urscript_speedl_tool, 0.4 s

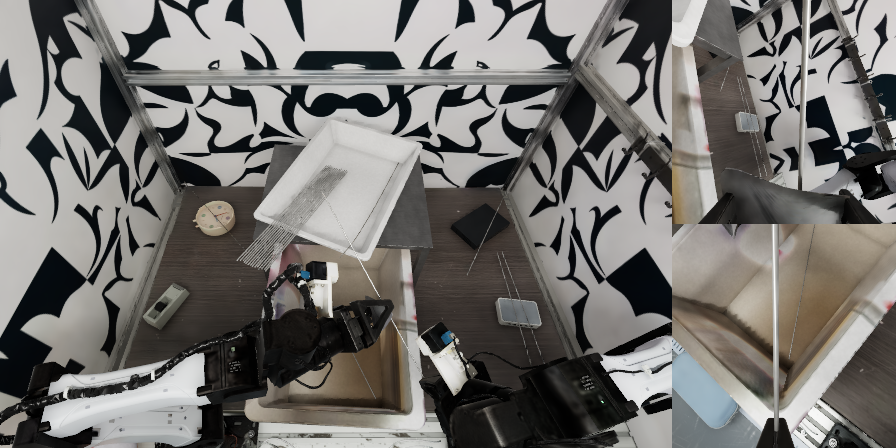R 160 621 145, -46 79 41, 79 15 60, 2. L 74 559 249, 80 22 55, 43 -86 -27, 61. Camera 903, 1 79 61, 100 -1 0

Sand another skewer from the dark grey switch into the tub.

speedl(in_tool([0.003, 0.001, 0.000, -0.01, 0.01, 0.01]), a=5) # right
rq_move(255) # right
speedl(in_tool([0.129, 0.002, -0.003, 0.01, 0.00, 0.00]), a=5) # left
rq_move(95) # left
